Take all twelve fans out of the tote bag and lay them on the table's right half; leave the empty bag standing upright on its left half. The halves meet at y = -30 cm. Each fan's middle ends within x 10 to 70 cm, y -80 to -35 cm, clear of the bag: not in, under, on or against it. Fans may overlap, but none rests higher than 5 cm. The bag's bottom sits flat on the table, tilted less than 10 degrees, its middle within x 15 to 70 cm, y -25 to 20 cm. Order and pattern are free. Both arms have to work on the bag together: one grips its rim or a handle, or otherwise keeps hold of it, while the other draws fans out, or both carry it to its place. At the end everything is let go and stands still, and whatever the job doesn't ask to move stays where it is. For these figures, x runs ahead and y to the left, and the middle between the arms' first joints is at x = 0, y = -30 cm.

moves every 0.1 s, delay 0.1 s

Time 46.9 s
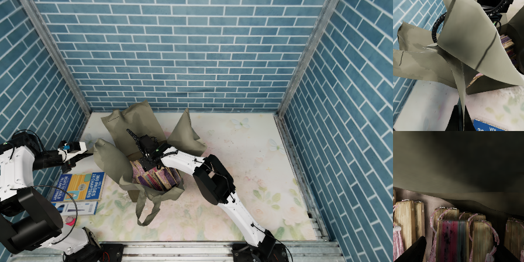C551 R447716384470584544581498559073 L405663359571550550531542414004

R503499499
R502498499
R501495500
R500495501
R501495501
R500496501
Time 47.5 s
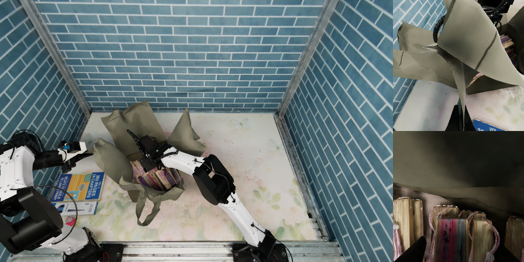C551 R448716383470585544581498559073 L405663359571550550531542414004

R500498500
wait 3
R501504500
R501507500
R501509500
R500511500
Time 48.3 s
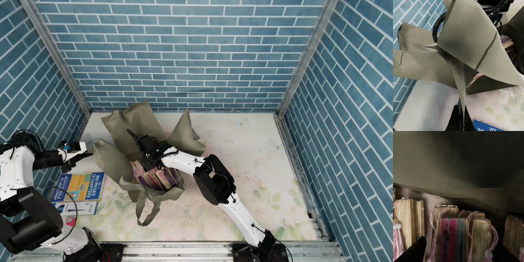C551 R448716383470585544581498559073 L405663359571550550531542414004

R499512501
R499512501
R499511501
R499510501
R499509500
